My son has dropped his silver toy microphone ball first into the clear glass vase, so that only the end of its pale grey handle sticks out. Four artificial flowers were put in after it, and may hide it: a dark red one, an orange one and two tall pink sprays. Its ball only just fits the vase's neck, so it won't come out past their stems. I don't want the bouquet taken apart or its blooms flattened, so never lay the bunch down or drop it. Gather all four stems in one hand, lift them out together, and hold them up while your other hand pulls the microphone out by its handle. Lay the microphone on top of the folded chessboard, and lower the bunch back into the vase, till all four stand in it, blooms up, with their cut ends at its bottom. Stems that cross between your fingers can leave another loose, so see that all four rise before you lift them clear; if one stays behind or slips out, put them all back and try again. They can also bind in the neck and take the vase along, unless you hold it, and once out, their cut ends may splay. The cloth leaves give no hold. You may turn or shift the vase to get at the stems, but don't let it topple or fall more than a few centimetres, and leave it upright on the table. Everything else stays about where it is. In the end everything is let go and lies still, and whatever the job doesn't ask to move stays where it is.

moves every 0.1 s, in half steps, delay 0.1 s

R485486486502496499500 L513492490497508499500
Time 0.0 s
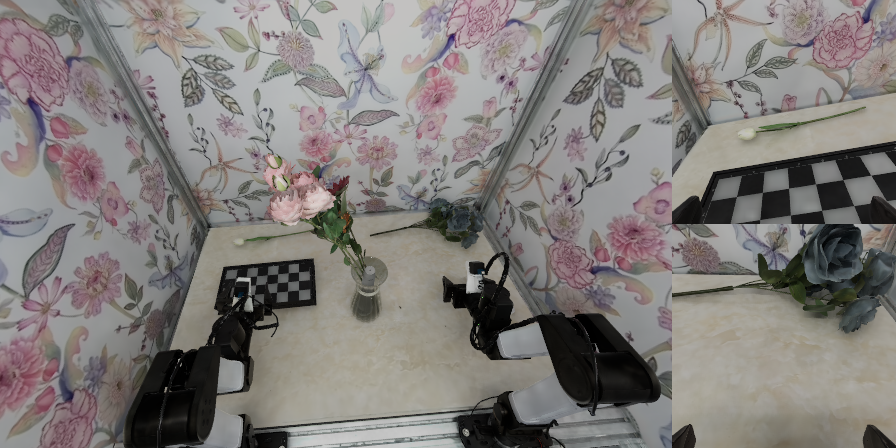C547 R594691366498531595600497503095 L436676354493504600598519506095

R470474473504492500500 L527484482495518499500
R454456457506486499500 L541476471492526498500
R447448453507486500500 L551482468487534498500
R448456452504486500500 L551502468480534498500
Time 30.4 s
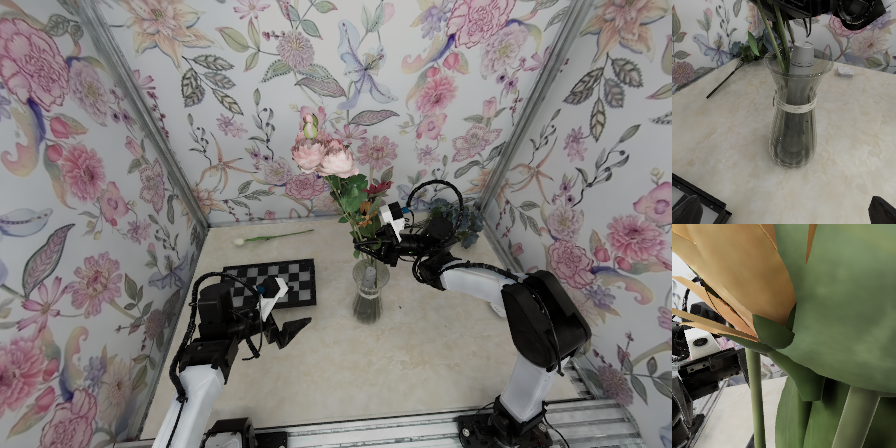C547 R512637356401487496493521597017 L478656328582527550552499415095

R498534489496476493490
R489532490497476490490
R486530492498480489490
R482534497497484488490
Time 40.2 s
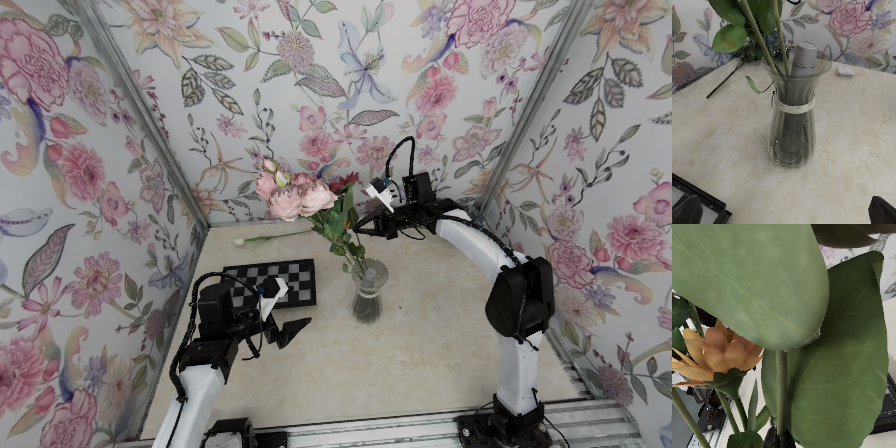C547 R512637368403514481489546588003 L478656328582527550552499415095

R500514484496492500500
R500510488497494502500
R499510491494494501500
R499510491494496501500
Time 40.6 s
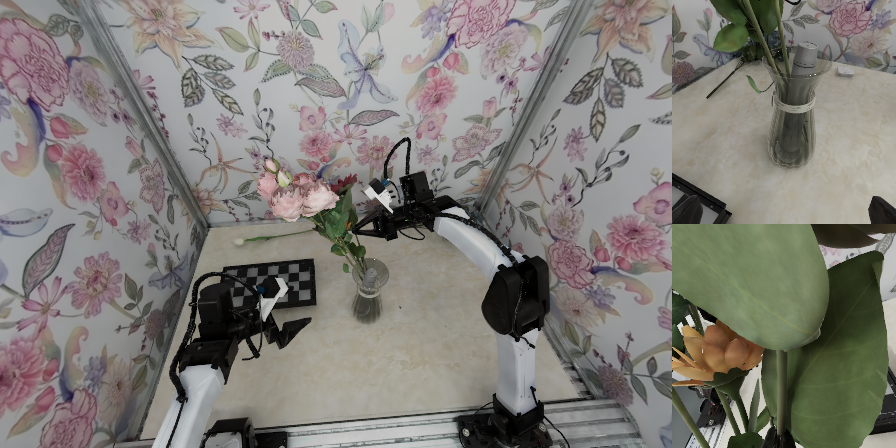C547 R512637368403514479488545588003 L478656328582527550552499415095

R499510491494496501500
R500508493494496501500
R499508494494496501500
R500506496493498500500
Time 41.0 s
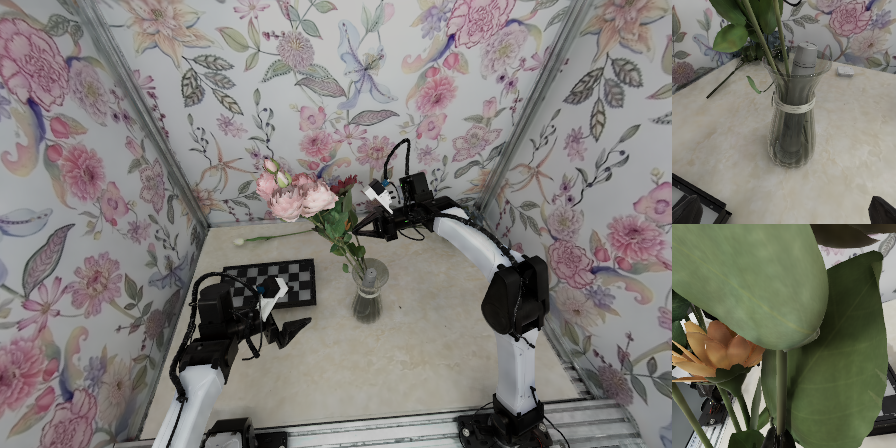C547 R512637367403514478486545588003 L478656328582527550552499415095

R500506496493498500500
R501506497
R501506497
R499506498
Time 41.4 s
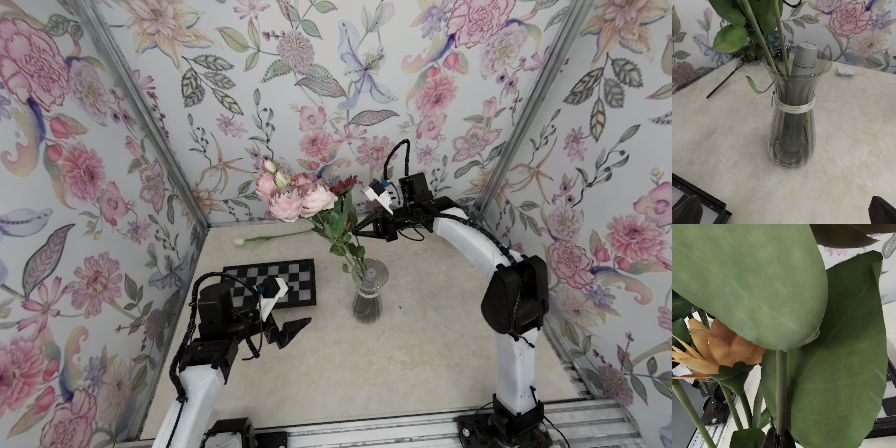C547 R512638367404513477485545588003 L478656328582527550552499415095

R499506498
R500504500
R500504500
hold
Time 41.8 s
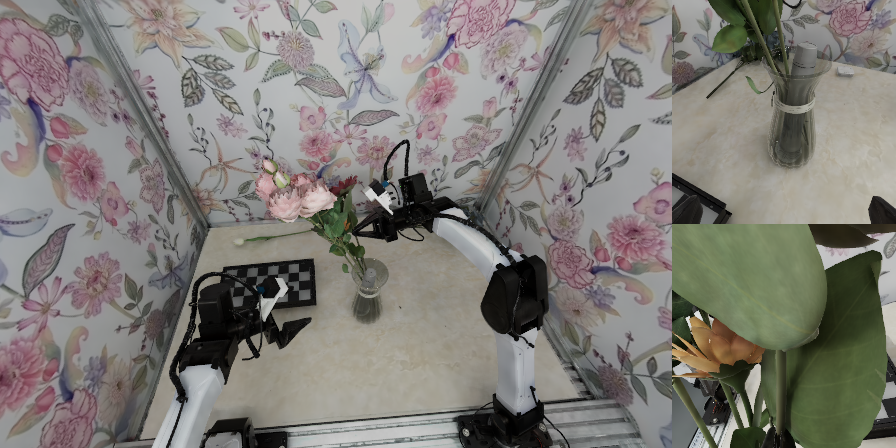C547 R512638367404512476484546588003 L478656328582527550552499415095

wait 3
R495500499501504495500
R490500494507504491500
R484500493510506489500
R483500491513506487500
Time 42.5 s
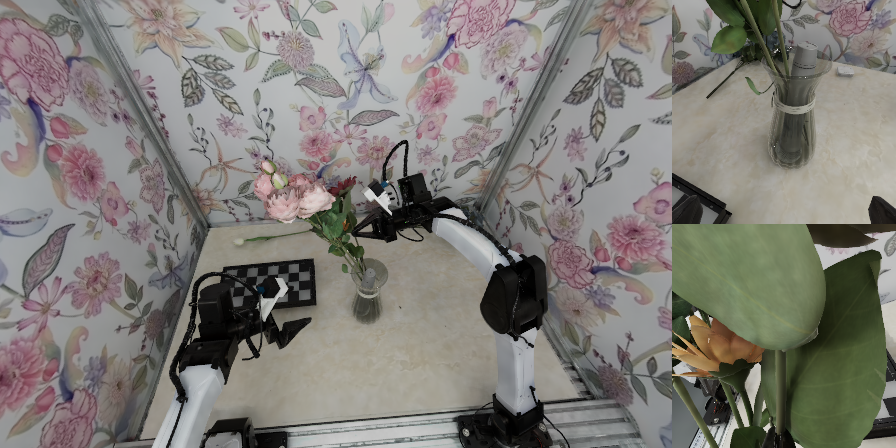C547 R511638366404513476485546587003 L478656328582527550552499415095

R484500493517508485500
R488500495516508488500
R496500500516508491500
R500502504512508493500
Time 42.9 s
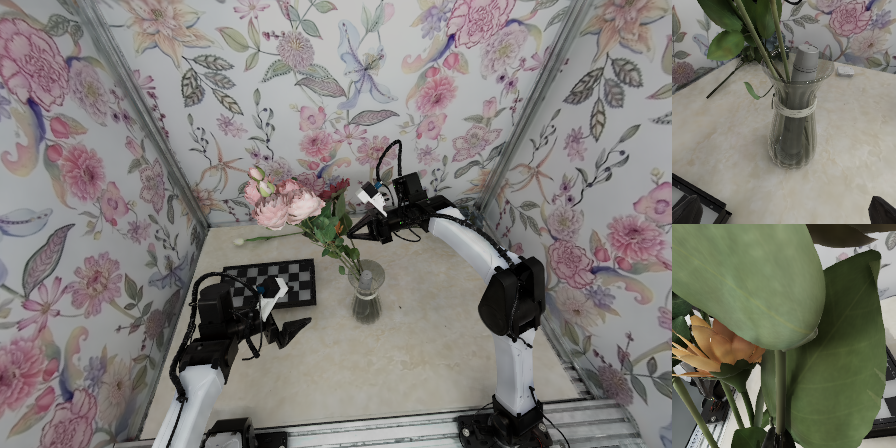C547 R508638364404517477487545588003 L478656328582527550552499415095

R502500503512506493500
R502500503512506493500
R502500503512506493500
R502500503511506496500
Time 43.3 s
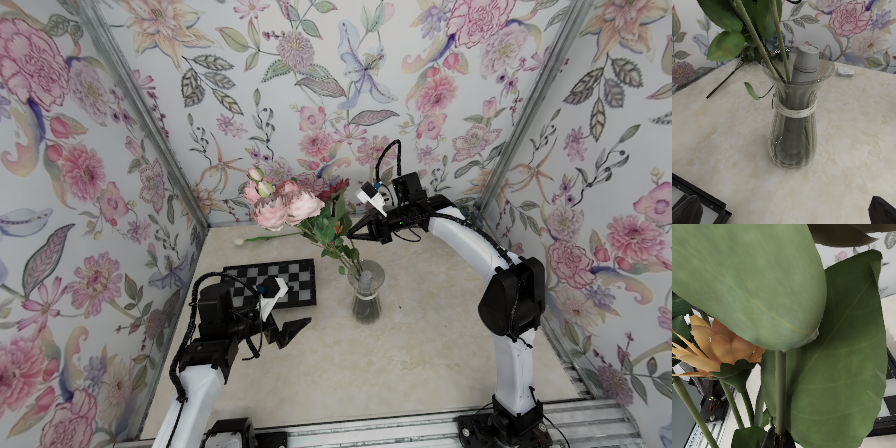C547 R508638364404519477488544589003 L478656328582527550552499415095

R503500505510504497500
R503500505508504498500
R503500505508504498500
R503500505506504499500
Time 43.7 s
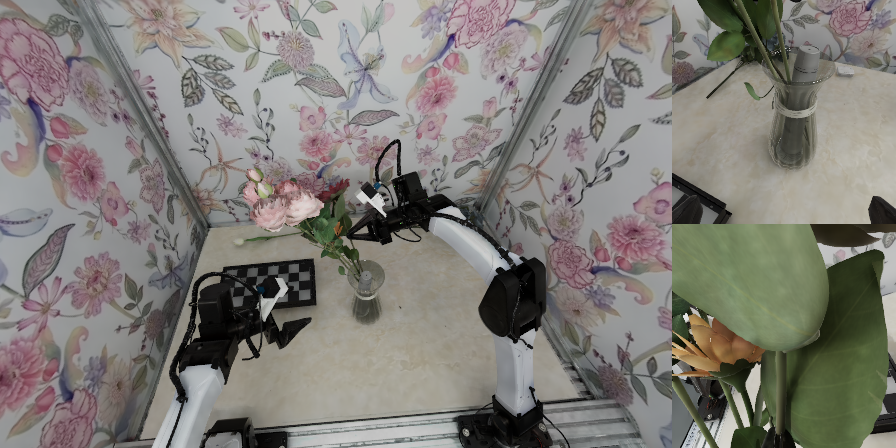C547 R508638364404520478489543589003 L478656328582527550552499415095

R501500506506504499500
R502502503
R500502504
R500502504
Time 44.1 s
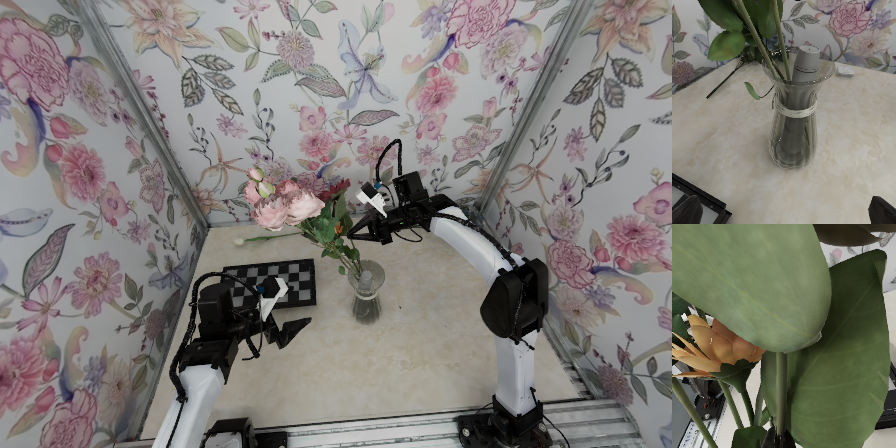C547 R508637364404521480490542590003 L478656328582527550552499415095

R500502507503500501517
R499504510503500501517
R522494513502504508516
R543480514503508517506
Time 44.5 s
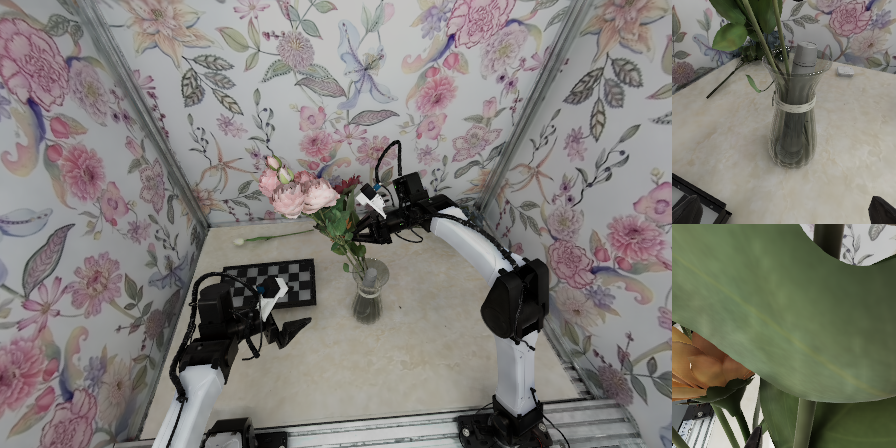C547 R509640365405525483495542591020 L478656328582527550552499415095

R560470507510518522509
R572436504523528528507
R560412492538532529508
R541406487547534528505
